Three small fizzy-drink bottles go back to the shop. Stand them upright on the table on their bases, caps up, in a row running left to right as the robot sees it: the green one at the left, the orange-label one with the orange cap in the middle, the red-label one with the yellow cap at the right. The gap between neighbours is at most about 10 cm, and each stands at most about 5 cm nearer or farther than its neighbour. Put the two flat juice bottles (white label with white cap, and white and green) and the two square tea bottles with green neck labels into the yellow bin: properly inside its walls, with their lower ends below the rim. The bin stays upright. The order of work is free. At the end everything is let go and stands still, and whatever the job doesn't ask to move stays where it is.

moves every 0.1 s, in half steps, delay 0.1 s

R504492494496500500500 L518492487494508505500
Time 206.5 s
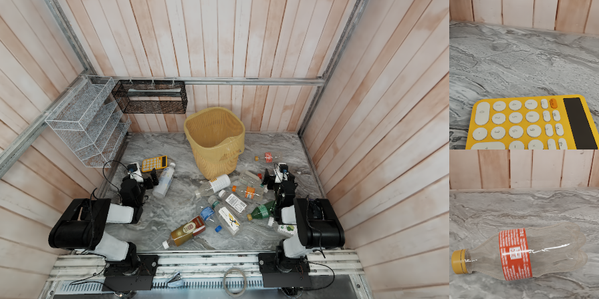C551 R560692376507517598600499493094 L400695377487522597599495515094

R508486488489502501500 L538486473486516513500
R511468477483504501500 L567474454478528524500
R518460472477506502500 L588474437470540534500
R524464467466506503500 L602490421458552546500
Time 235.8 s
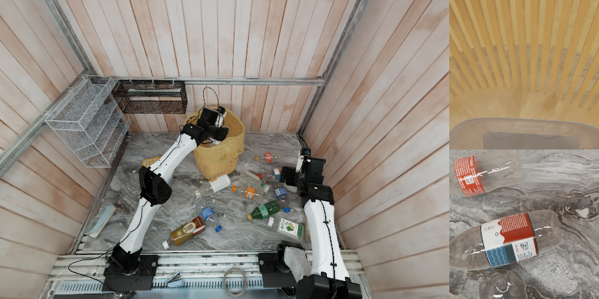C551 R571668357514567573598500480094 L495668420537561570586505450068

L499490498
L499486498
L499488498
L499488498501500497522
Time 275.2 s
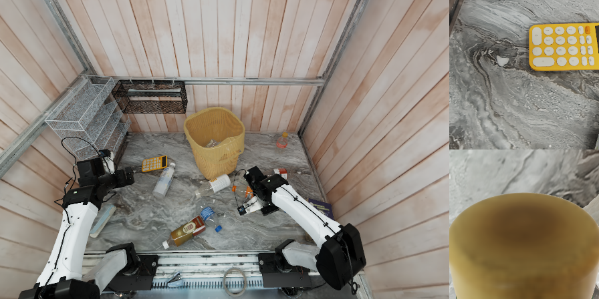C551 R542695333517596522465485593059 L389668355485567573598499521094

R499472613539584555500
R495472632544590566500
R491470641548588570500
R486470637547576568500
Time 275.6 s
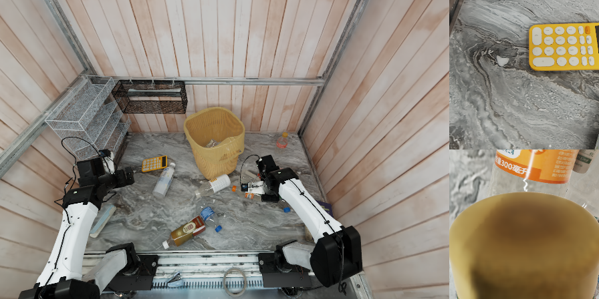C551 R545691347507594533511466594059 L389668355485567573598499521094

R485468633546566567500
R483468620543554559500
R485470611538544553500
R485472602536536549500
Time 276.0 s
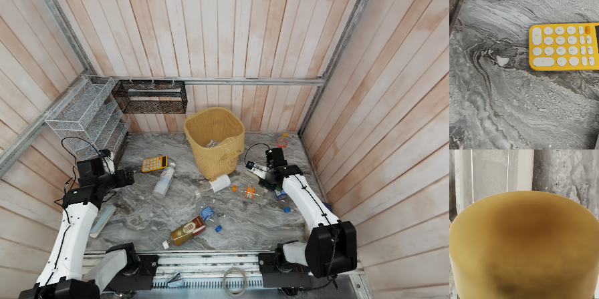C551 R545688361496588548547459578059 L389668355485567573598499521094

R488472598534532546500
R490470597534530544500
R491474595534528544500
R493474594534524544500
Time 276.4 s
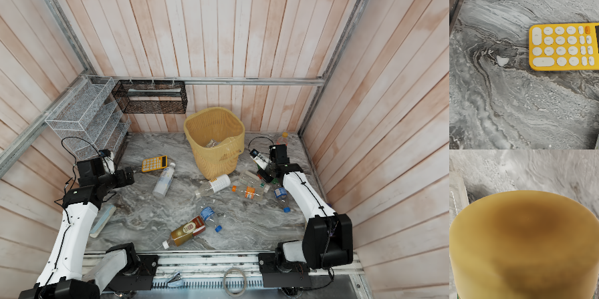C551 R544685374489578561570462561059 L389668355485567573598499521094

R493472594535522543500
R493476594533520542500
R490482593532516540500
R489484591531514538500
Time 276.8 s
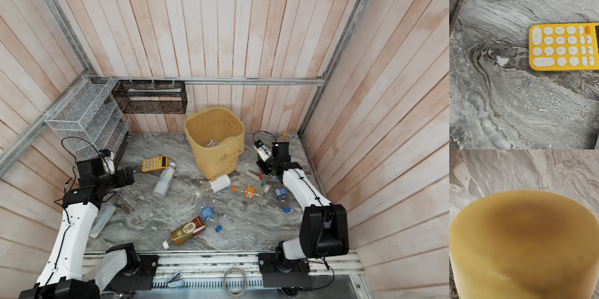C551 R544683386483568572582470548059 L389668355485567573598499521094

R489480591533512538500
R489476591534510535500
R489474591536510534500
R489470591536508534500
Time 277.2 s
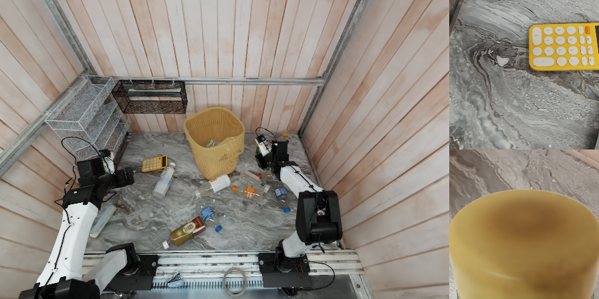C551 R543685396478559578589479540059 L389668355485567573598499521094

R488466592538506533500
R485462600539504532500
R482460608542502533500
R475468613545502534500
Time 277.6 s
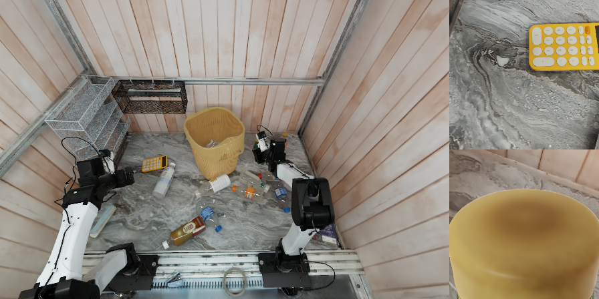C551 R541687408474548584593489536059 L389668355485567573598499521094

R470474615547500535500
R468480601546498532500
R469480585541498527500
R469482565539496522500
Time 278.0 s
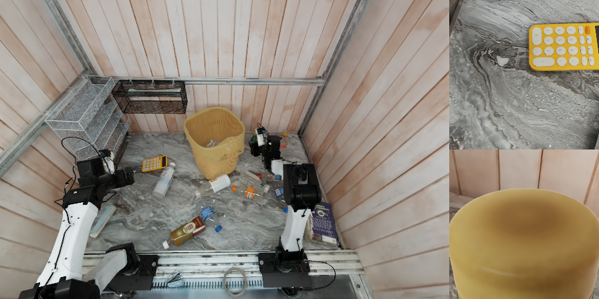C551 R538691423470533589594498533059 L389668355485567573598499521094

R466488555537496518500
R469506538531496514500
R478524524525496511500
R484526512519498509500
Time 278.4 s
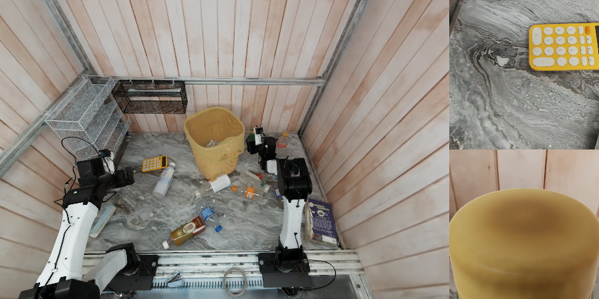C551 R535695431467523592594501533059 L389668355485567573598499521094

R486520509518498505500
R489512505518498505500
R489510505515498504500
R488506503515498504500
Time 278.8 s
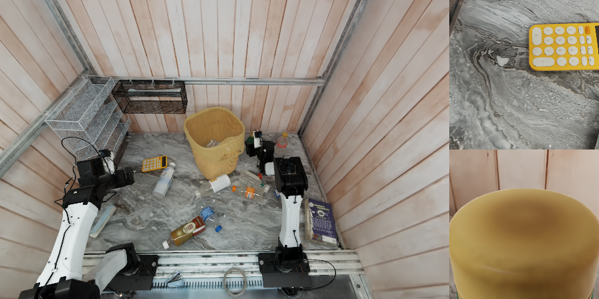C551 R535700432467520592594501533059 L389668355485567573598499521094

R489504501511498504500
R489504501510498502500
R488504499508498503500
R489504501508498503500
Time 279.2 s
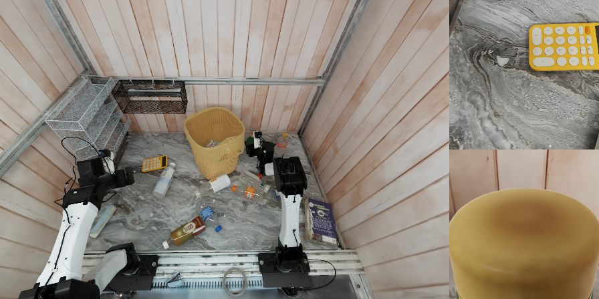C551 R535701432467518593594501533059 L389668355485567573598499521094

R489504501508498503500
R490504498505498502500
R492504497
R495504498
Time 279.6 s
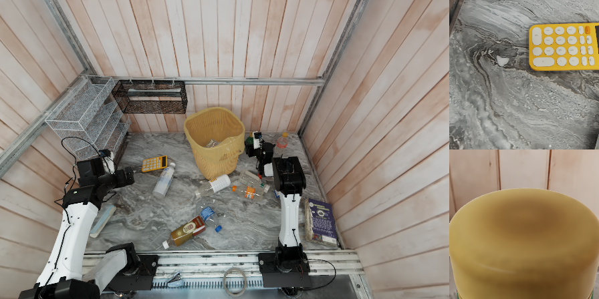C551 R534700432467515593594500534059 L389668355485567573598499521094

R497504497
R501504497
R501504497
R501504497
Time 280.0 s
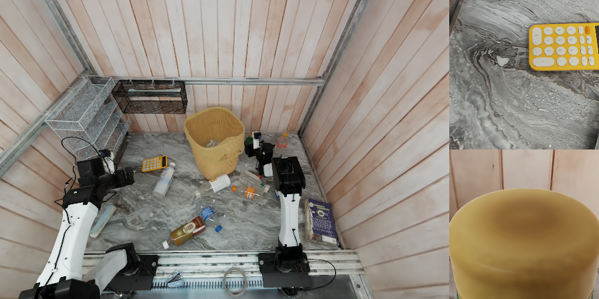C551 R533701432466514593594501534059 L389668355485567573598499521094

R501504497
R501504497
R501504497
hold
R501504497
hold
R502502499500500500522
R502502499500500500522
R501500502500500500513
hold
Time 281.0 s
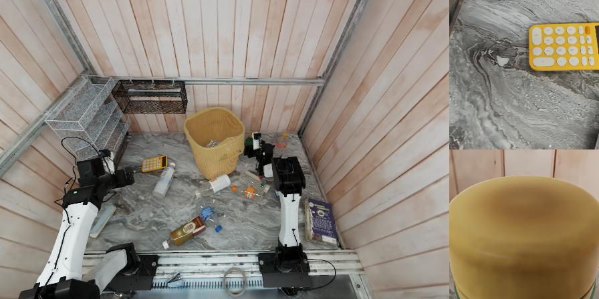C551 R533701432466515593594501535080 L389668355485567573598499521094

R502498504
R502498504
R510476480
R519456456
R535428424499502498500
R545384413504502498500
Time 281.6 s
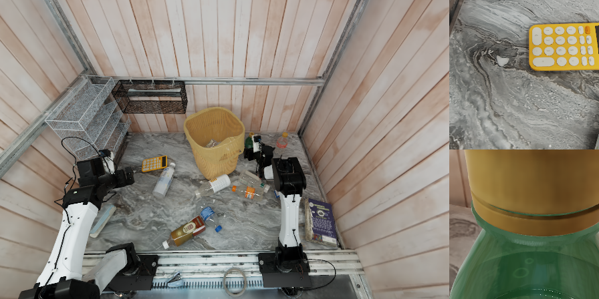C551 R533705426465520592594503535080 L389668355485567573598499521094

R561366399500502487500
R562382383492502477500
R541420364473496462495
R516454354460492452495
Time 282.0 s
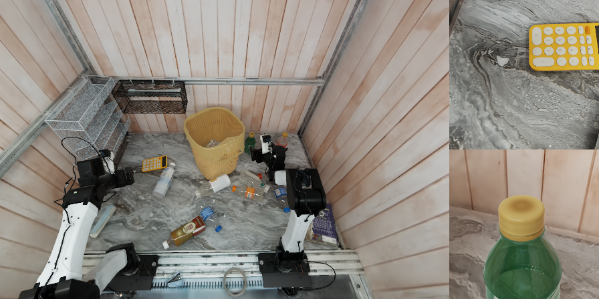C551 R542686410468523592594499533079 L389668355485567573598499521094

R491482352450484444490
R480504348444480440493
R464518351437470436500
R462508357439464436500
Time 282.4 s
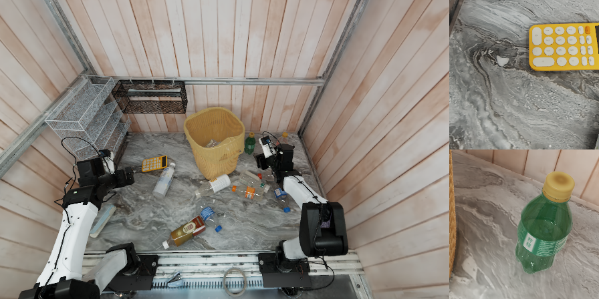C551 R539677389468546583589484543069 L389668355485567573598499521094

R467496372445464439500
R475494379452464443500
R482498394457466450500
R487496405461468454500
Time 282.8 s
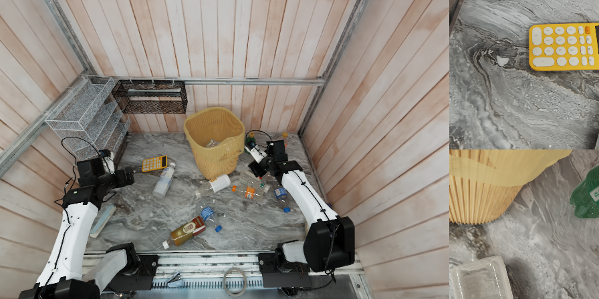C551 R531675374470572562573475564069 L389668355485567573598499521094

R488494417463468458500
R485494425463466458500
R485492430463466458500
R483490431464466460500
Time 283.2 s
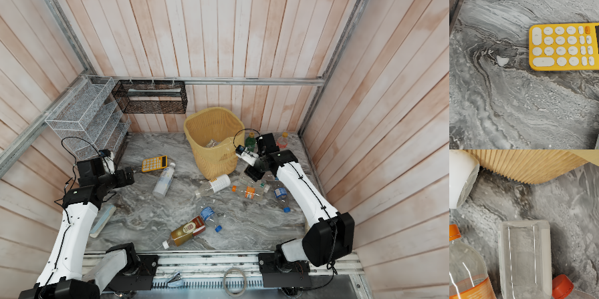C551 R525673364475586544555475579069 L389668355485567573598499521094

R485488434464466460500
R488486435464466460500
R496488444468472464500
R505490449474476468500
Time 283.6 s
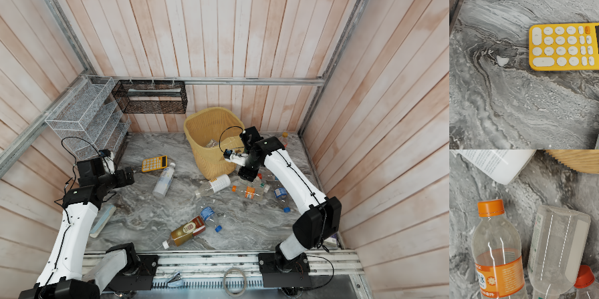C551 R518671359484595526537481591069 L389668355485567573598499521094

R516492457483486477500
R520492467488492484500
R519492476493494490500
R515490484497496493500
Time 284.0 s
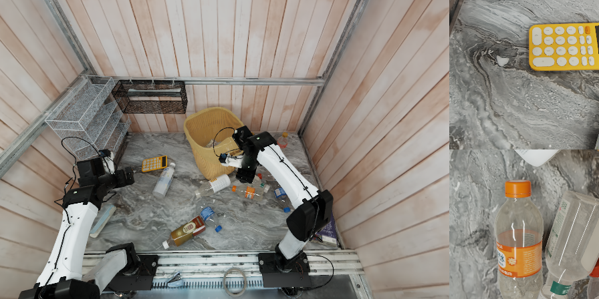C551 R518671355491598517529486595069 L389668355485567573598499521094

R512490488497496495500
R510490489499496494500
R509492491
R506494493
